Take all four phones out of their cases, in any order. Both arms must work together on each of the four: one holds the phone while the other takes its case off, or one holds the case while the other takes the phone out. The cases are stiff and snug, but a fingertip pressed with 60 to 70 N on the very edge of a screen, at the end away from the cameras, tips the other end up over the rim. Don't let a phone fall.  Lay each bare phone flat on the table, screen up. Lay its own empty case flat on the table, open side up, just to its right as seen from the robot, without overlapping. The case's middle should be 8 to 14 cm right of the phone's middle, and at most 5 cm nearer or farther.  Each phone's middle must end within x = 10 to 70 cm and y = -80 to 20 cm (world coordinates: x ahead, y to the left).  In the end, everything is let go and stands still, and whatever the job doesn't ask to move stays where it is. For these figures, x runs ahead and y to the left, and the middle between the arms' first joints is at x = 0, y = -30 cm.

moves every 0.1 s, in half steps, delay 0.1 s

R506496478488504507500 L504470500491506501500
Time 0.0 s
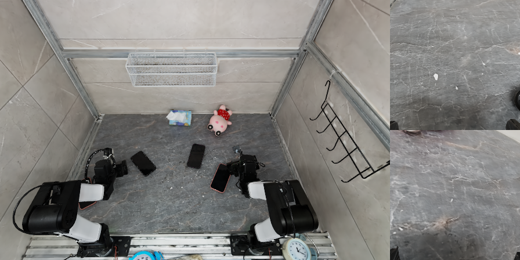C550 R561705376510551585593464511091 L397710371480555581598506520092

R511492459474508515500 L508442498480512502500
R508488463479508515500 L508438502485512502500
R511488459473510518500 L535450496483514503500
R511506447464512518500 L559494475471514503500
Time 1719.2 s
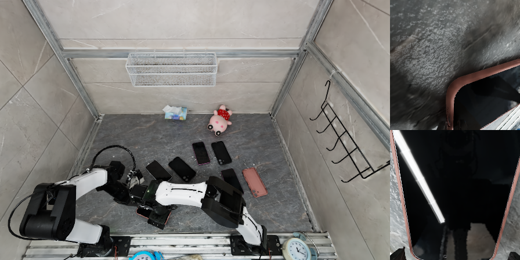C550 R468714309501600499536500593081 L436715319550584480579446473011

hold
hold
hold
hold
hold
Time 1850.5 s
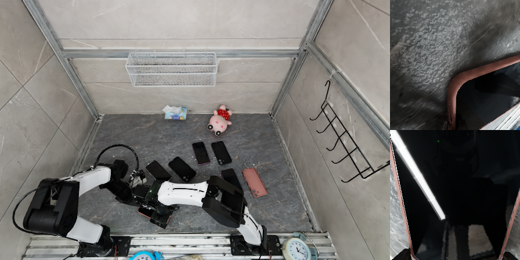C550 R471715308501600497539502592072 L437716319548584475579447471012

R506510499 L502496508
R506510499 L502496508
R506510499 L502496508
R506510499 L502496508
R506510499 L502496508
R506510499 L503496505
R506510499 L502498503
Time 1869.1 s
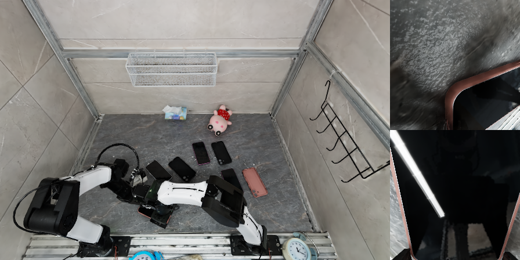C550 R471716308502600496539503592072 L439716321549584477579446471012

R573612483493500460500
R573612483493500460500
R572612481493500460500
R572612481493500460500
R573612483493500460500
R573612483493502460500
R573612483493500460500 L504502495499504498500
R572612481493500460500 L507504491497506499500
R572612481493500460500 L506506490496506500500
R572612481493500460500 L506510490493504500500
R573612483493500460500 L504512486491504501500
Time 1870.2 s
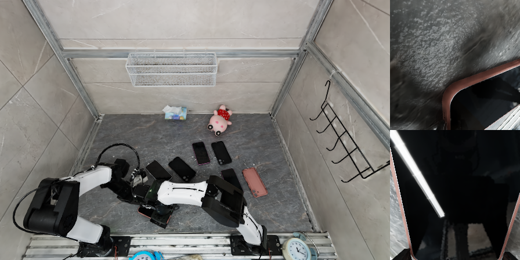C550 R471716308502600496539503592072 L439715321549584477578446469012

R573612483493500460500 L502516483489504502500
R573612483493500460500 L502518476487504501500
R572612481493500460500 L501520467485504502500
R572612481493500460500 L501522469488506503500
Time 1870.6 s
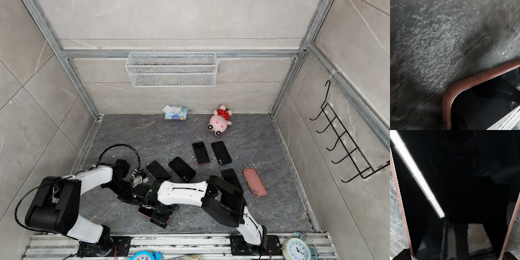C550 R471716308502600496539503592072 L439716320549584475578446470012

R573612483493500460500 L500522472489506502500
R573612483493502460500 L499530475493506504500
R573612483493500460500 L497538479494508506500
R572612481493500460500 L496542481495508507500
R572612481493500460500 L496546481498508508500
R572612481493500460500 L494552482499510510500
R573612483493500460500 L494558485500510512500
R573612483493500460500 L493560488503510512500
R573612483493502460500 L492558491503510512500
R572612481493500460500 L493556492504510511500
R572612481493500460500 L493556492504510511500
R572612481493500460500 L493554492504510511500
R573612483493500460500 L493556492504510511500
R573612483493500460500 L493556492504510511500
R573612483493500460500 L493556492504510511500
R572612481493500460500 L493554492504510511500
R573612483493500460500 L493556492504510511489
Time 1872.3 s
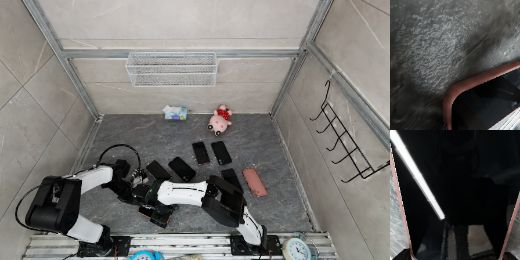C550 R471716308502600496539503592072 L439717320549584475578446470012

R573612483493500460500 L493556492504510511489
R573612483493500460500 L493556492504510511490
R572612481493500460500 L493554492504510511490
R572612481493500460500 L493554492504510511490
R572612481493500460500 L493556492504510511491
R573612483493500460500 L493556492504510511491
R573612483493500460500 L493556492504510511491
R573612483493502460500 L493554492504510511491
R572612481493500460500 L493554492504510511491
R572612481493500460500 L493556492504510511491
R572612481493500460500 L493556492504510511491
R573612483493500460500 L493556492504510511491
R573612483493500460500 L493554492504510511514
R573612483493500460500 L493556492504510511500
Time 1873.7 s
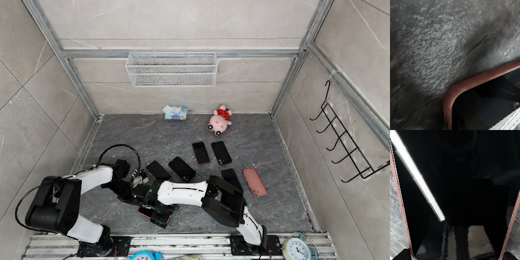C550 R471716308502600496539503592072 L439717321548584476578446469011

R572612481493500460500 L495556491504510511500
R572612481491500461500 L500500500500500500500
R572612481493500460500 L500500500500500500500
R572612481493500460500 L500500500
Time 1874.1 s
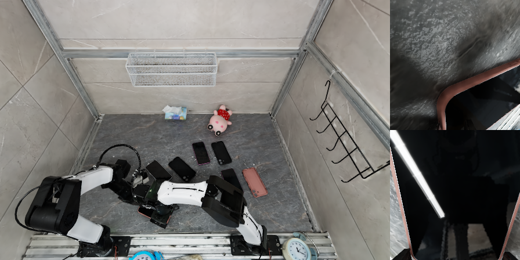C550 R471716308502600496539503592072 L440716320551583476577444469023

R572612481491500461500
R573612483493502460500 L498496501
R572612481493500460500 L497492502
R572612481493500460500 L491490505501498502489
R572612481493500460500 L487490505502498503489
R573612483493500460500 L484488505502496503493
R573612483493500460500 L490488503
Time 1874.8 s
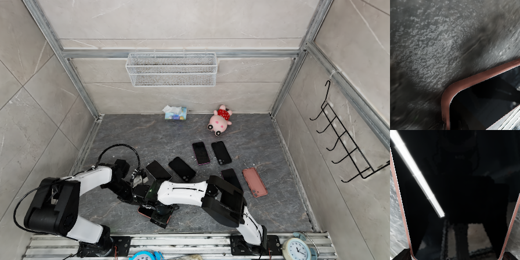C550 R471716308502600496539503592072 L439716321550584477578445469013

R573612483491500461500 L491494505
R572612481493500460500 L494500506
R572612481493500460500 L496502505
R572612481493500460500 L496502505
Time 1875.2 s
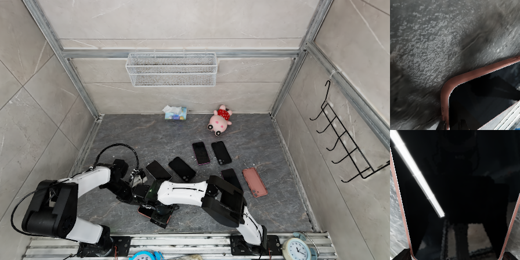C550 R471716308502600496539503592072 L439715320550584478578445470012

R573612483493500460500 L496502505
R573612483493500460500 L496502505
R572612481493500460500 L496502505
R572612481493500460500 L496502505
R573612483493500460500 L496502505
R573612483493502460500 L496502505
R573612483493500460500 L498502504
R572612481493500460500
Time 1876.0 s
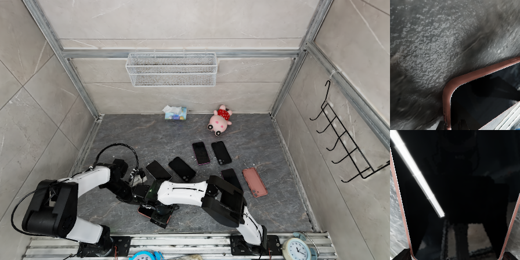C550 R471716308502600496539503592072 L438715321550584478578445470012

R572612481493500460500
R572612481493500460500
R573612483493500460500
R573612483493500460500 L498502501
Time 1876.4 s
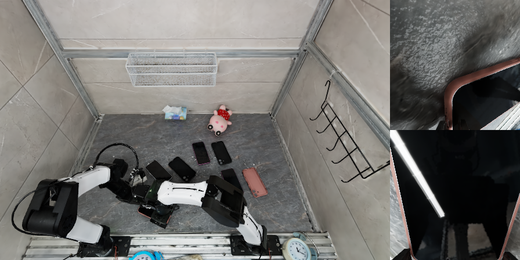C550 R471716308502600496539503592072 L438715321550584478578446470012

R573612483493500460500 L496504500499502503500
R572612481493500460500 L496504500
R572612481493500460500
R573612483493500460500
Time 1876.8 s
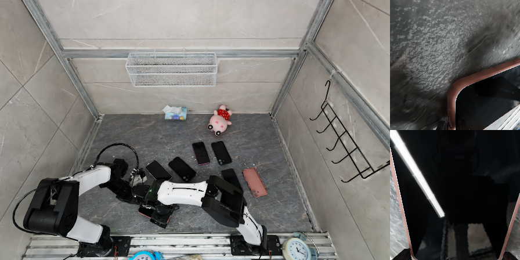C550 R471716308502600496539503592072 L438715321549584477579446469012

R573612483493502460500
R573612483493502460500
R572612481493500460500
R572612481493500460500
R572612481493500460500
R573612483493500460500 L501500502
R573612483493500460500 L503500505
R573612483493500460500 L503500505
R572612481493500460500
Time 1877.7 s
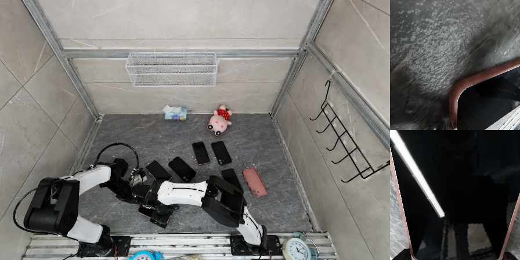C550 R471716308502600496539503592072 L438715322548585477579447469012

R572612481493500460500
R573612483493500460500
R573612483493502460500
R573612483493502460500
R572612481493500460500
R572612481493500460500
R572612481493500460500 L502500499
R573612483493500460500 L505500497
R573612483493500460500 L503500498
R573612483493500460500 L503500498
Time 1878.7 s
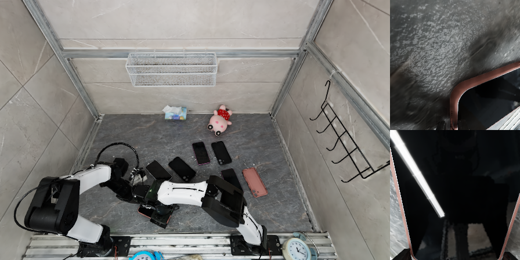C550 R471716308502600496539503592072 L438715322548585477579447470012

R572612481493500460500
R572612481493500460500
R573612483493500460500
R573612483493502460500
R573612483493502460500
R572612481493500460500
R572612481493500460500
R572612481493500460500 L501500497
R573612483493500460500 L499500494
R573612483493500460500 L499500494
R573612483493500460500 L499500494
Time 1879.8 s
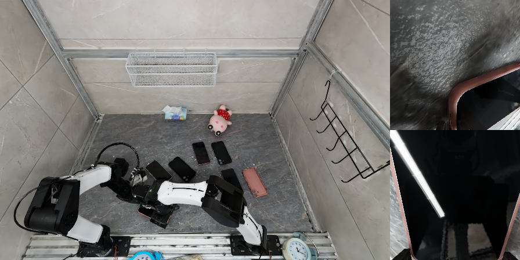C550 R471716308502600496539503592072 L438715322548585477579447469012

R572612481493500460500
R572612481493500460500
R573612483493500460500
R573612483493502460500
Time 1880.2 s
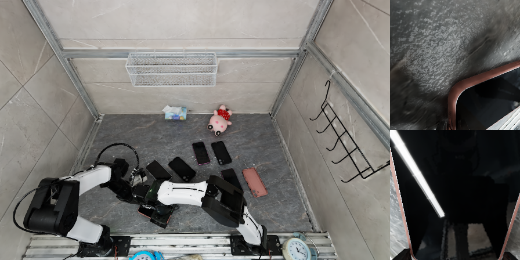C550 R471716308502600496539503592072 L438716321548585477579447469012

R573612483493502460500
R572612481493500460500
R572612481493500460500 L506502494497504499500
R572612481493500460500 L510506489496506500500
R573612483493500460500 L509508488495506499500
R573612483493500460500 L506510490493504500500
R573612483493500460500 L502512487491502501500
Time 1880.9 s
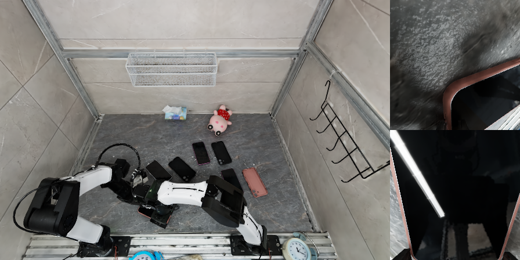C550 R471716308502600496539503592072 L439716321548585476578447468012

R572612481493500460500 L503514485488502500500
R572612481493500460500 L503516477487504501500
R573612483493500460500 L502520468485504502500
R573612483493502460500 L502522471488504503500
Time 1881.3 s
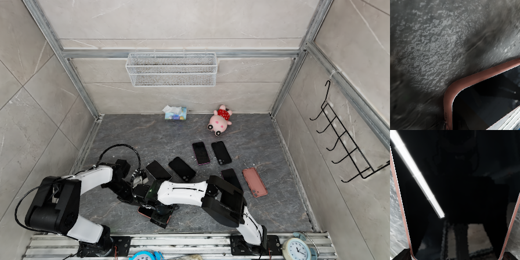C550 R471716308502600496539503592072 L439717320548584475578446469012

R573612483493500460500 L501524474488504503500
R572612481493500460500 L500532477491506505500
R572612481493500460500 L500538479494508506500
R573612483493500460500 L499544482495508507500
R573612483493500460500 L497548483495508507500
R573612483493500460500 L498554485498510508500
R572612481493500460500 L496558489501510509500
R572612481493500460500 L496558493503510510500
R572612481493500460500 L497556495503510510500
R573612483493500460500 L497554495503510510500
R573612483493502460500 L497554495503510510500
R573612483493500460500 L497554495503510510500
R572612481493500460500 L497554495504510511500
R572612481493500460500 L497554495503510510500
R573612483493500460500 L497554495503510510500
R573612483493500460500 L497554495503510510500
R573612483493500460500 L497556495504510511500
R572612481493500460500 L495556496504510511500
R572612481493500460500 L495558496504510511500
R572612481493500460500 L495558496504510511500
R573612483493500460500 L495558496504510511500
R573612483493502460500 L495558496504510511500
R573612483493500460500 L495558496504510511500
R572612481493500460500 L495558496504510511500
R572612481493500460500 L495558496504510511500
R573612483493500460500 L495558496504510511500
R573612483493500460500 L495558496504510511500
R573612483493500460500 L495558496504510511500
R572612481493500460500 L495558496504510511488
R572612481493500460500 L495558496504510511488
R572612481493500460500 L491562489501512513490
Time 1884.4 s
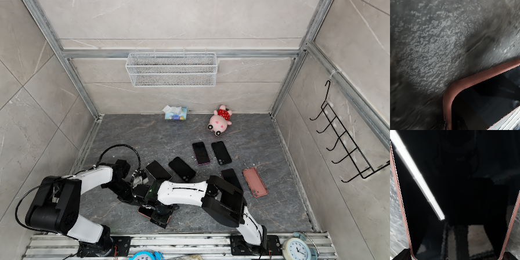C550 R471716308501600496539503592072 L438716320548584476579447469005

R573614483493500460500 L495560487500512512500
R573614483493500460500 L496556493504512511500
R573614483493500460500 L496556493504512511500
R573614483493500460500 L496556493504512511497
R572614481493500460500 L496556493504512511497
R572614481493500460500 L496556493504512511498
R572614481491500461500 L496556493503512510498
R573614483491500461500 L496556493503512510498
R572614481491500461500 L496556493503512510498
R572614481491500461500 L496556493503512510498
R572614481491500461500 L496556493503512510498
R572614481491500461500 L500500500500500500498
R572614481491500461500
R572614481491500461500 L498506492
R572614481491500461500 L500508493
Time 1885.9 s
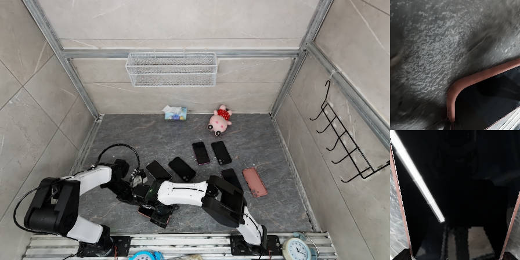C550 R471716308501600496539503592072 L438716321548585476579447469002

R572614481491500461500 L500508493
R572614481491500461500 L500512488
R572614481491500461500 L500516484494504501500
R572614481491500461500 L500518484494504501500
R572614481491500461500 L500522479492504502500
R572614481491500461500 L499526475490506503500
R572614481491500461500 L499526475490506503500
R572614481491500461500 L499524475490506503500
R572614481493500460500 L498524476490506503500
R572614481491500461500 L499524475490506503500
R572614481491500461500 L499524475490506503500
R572614481491500461500 L499524475490506503500
R572614481491500461500 L499524475490506503500
R572614481491500461500 L498524476490506503500
R572614481491500461500 L498524476490506503500
R572614481491500461500 L497530467487506505500
R572614481491500461500 L496534461485508506500
R572614481491500461500 L494536455483508507500
R572614481491500461500 L494536455483508507500
R572614481491500461500 L495538452482508508500
R572614481491500461500 L494538450482510508500
R572614481491500461500 L493542444480510509500
R572614481493500460500 L491544441478510510500
R572614481491500461500 L491544441478510510500
R572614481491500461500 L491542441478510510500
R572614481491500461500 L492542442478510510500
R572614481491500461500 L492542442478510510500
R572614481491500461500 L491542441478510510500
R572614481491500461500 L492540442480510509500
R572614481491500461500 L492542442478510510500
R572614481493500460500 L492542442478510510500
R572614481491500461500 L494534455483508507500
R572614481491500461500 L495524468490506506500
R572614481491500461500 L498512480493504504500
R572614481491500461500 L499500494497502502500
R572614481491500461500 L499500494496500500514
R572614481491500461500 L499500498496500498511
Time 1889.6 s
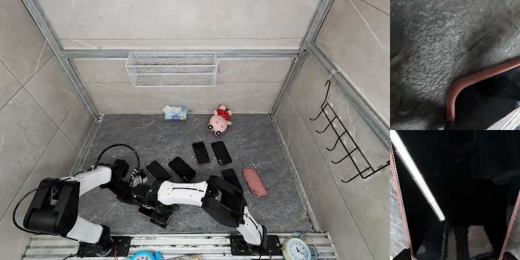C550 R471716308502600496539503592072 L438716321548585477579447469003

R572612481491500461500 L499498503498498497508
R572612481491500461500 L503500501
R572612481493500460500 L503502498
R572612481493500460500
R572612481493500460500
R572612481493500460500
R572612481493500460500
R573612483493500460500
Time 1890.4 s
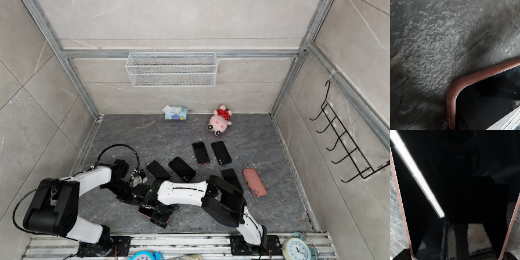C550 R471716308502600496539503592072 L438716320548585477579447469013

R573612483493500460500
R573612483493500460500
R572612481493500460500
R572612481493500460500
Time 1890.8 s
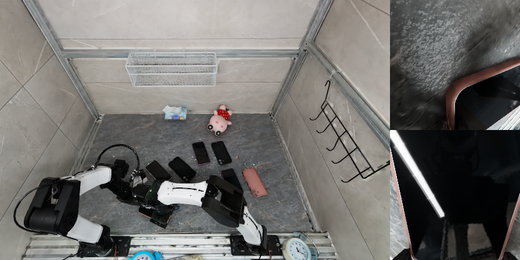C550 R471716308502600496539503592072 L438716320549584476578446469013

R573612483493500460500
R573612483493500460500 L502502499
R573612483493500460500 L503502498498502501500
R572612481493500460500 L502502496
R572612481493500460500 L502504496496502500500
R572612481493500460500 L502506492494502501500
R573612483493500460500 L502510487492504502500
R573612483493500460500 L501514478490504503500
R573612483493500460500 L501518469488506503500
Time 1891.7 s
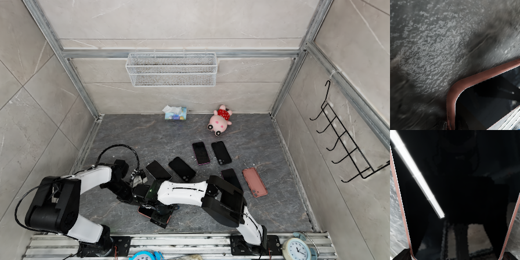C550 R471716308502600496539503592072 L438716320550583475578445471013

R572612481493500460500 L500520472489506504500
R572612481493500460500 L501522474491506505500
R573612483493500460500 L499530478493508509500
R573612483493500460500 L497536479496508509500
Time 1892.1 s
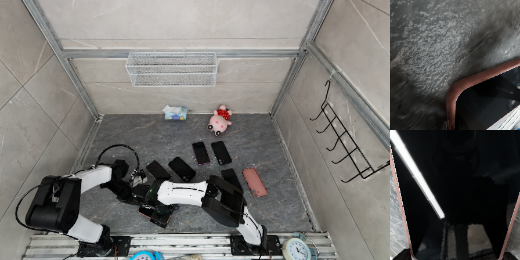C550 R471716308502600496539503592072 L438717320550583475578444471013

R573612483493500460500 L496542481499510510500
R572612481493500460500 L494546482500510512500
R572612481493500460500 L494550485501510513500
R573612483493500460500 L492554491504512514500
R573612483493500460500 L491556493506512515500
R573612483493500460500 L493554495506512515500
R572612481493500460500 L493554495506512515500
R573612483493500460500 L493554495506512515500
R573612483493500460500 L493552495506510515500
R573612483493500460500 L493552495506510515500
R572612481493500460500 L493552495506510515500
R572612481493500460500 L491554493506510515500
R572612481493500460500 L491552493506510515500
R572612481493500460500 L491552493506510515488
R573612483493500460500 L493552495506510515488
R573612483493500460500 L486556487504512519493
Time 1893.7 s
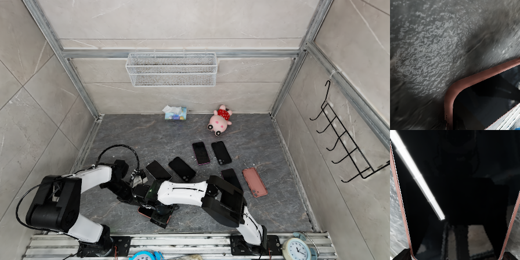C550 R471716308502600496539503592072 L439716320552582475577443471006

R573614483493500460500 L487556486504512519500
R572614481493500460500 L490550494508512518500
R572614481493500460500 L490550494507512517500
R572614481493500460500 L489550493506512518496
R573614483493500460500 L489552493506512518497
R573614483491500461500 L490550494506512518497
R573614483491500461500 L490550494507512517497
R572614481491500461500 L490550494507512517497
R572614481491500461500 L490550494507512517497
R572614481491500461500 L490550494506512518497
R572614481491500461500 L491550493506512518497
R572614481491500461500 L491550493506510518497
R572614481491500461500 L490550494507510517498
R572614481491500461500 L491550493507510517498
R572614481491500461500 L491550493506512518498
R572614481491500461500 L490550492506512518498
R572614481491500461500 L490550492506512518498
R572614481491500461500 L491550493506512518498
R572614481491500461500 L491550493506512518498
R572614481491500461500 L491550493506510518498
R572614481491500461500 L491550493506512518498
R572614481491500461500 L490564492509512520498
R572614481491500461500 L490578492511514523499
R572616481491500461500 L489590493514514529499
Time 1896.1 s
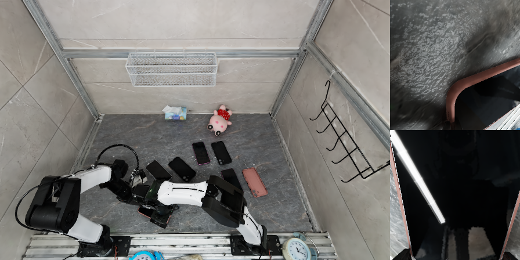C550 R471716308502600497539503592072 L438716321551583476577444470003

R572616481490500459500 L484600496515516533499
R574618480490500459500 L477608497518516538499
R574618480490500459500 L472616500520516542499
R574620480491500461500 L469618502522516545499
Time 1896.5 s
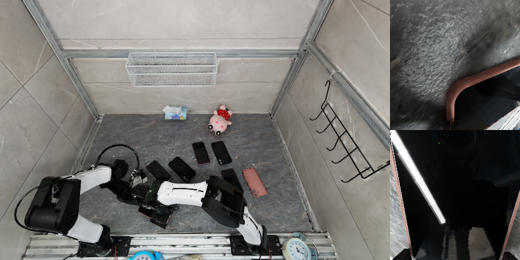C550 R471716308502600497539502592072 L438716321549584476578445469003

R574620480490500459500 L465620504524516549499
R574620480490500459500 L464614505523514547499
R574620480490500459500 L461608504522514545499
R574622480490500459500 L460602507521514543499
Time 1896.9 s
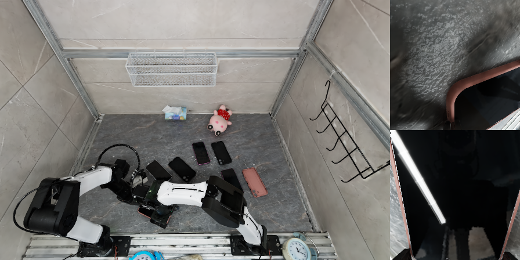C550 R471716308502600497539502592072 L438716321547585477579448468002

R574622480488500460500 L457596506520514542499
R574622480488500460500 L457590506520514542499
R574622480488500460500 L456584507520514542499
R574622480488500460500 L454580508520514542499
